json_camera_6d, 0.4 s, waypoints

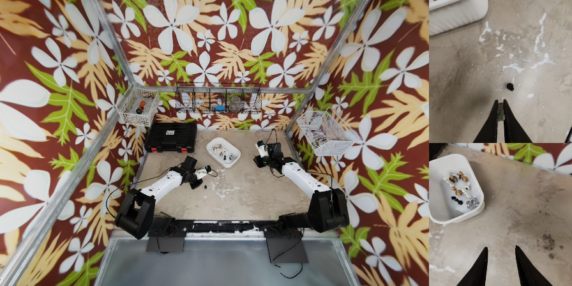R 274 101 894, -22 2 98, 94 -25 22, 45. L -83 233 867, 41 39 82, 44 71 -55, 10. Camera 895, 1 -63 -78
{"right": {"position": [0.274, 0.101, 0.894], "rotation": [-0.252, -0.967, -0.033, 0.943, -0.253, 0.218], "gripper": 0.045}, "left": {"position": [-0.083, 0.233, 0.867], "rotation": [0.801, -0.586, -0.123, 0.436, 0.711, -0.552], "gripper": 0.010}}

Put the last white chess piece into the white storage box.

{"right": {"position": [0.274, 0.101, 0.894], "rotation": [-0.252, -0.967, -0.033, 0.943, -0.253, 0.218], "gripper": 0.046}, "left": {"position": [-0.056, 0.168, 0.867], "rotation": [0.742, -0.668, -0.059, 0.547, 0.653, -0.524], "gripper": 0.000}}
